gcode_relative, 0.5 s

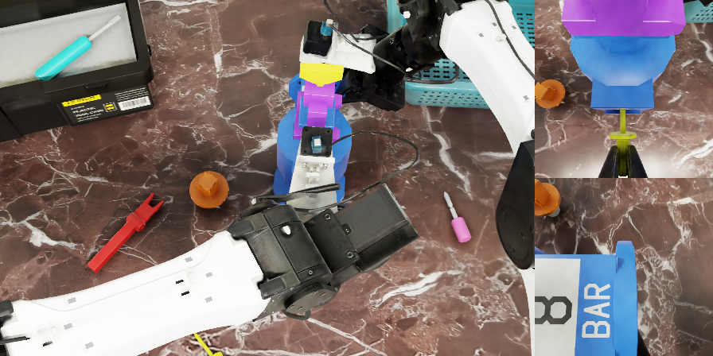R 468 -93 97, 4 56 -83, 100 -9 -2, 9. L 274 -42 149, 60 -5 -80, -9 -100 0, 9. Camera 7 -2 857, 41 1 -91, 0 -100 -1

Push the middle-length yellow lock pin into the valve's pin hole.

T1 G91 G1 X0.0 Y0.0 Z0.0 A0.0 B0.0 C0.0 S0.0
T2 G91 G1 X16.5 Y-2.1 Z-0.8 A-0.1 B-0.2 C0.0 S0.0
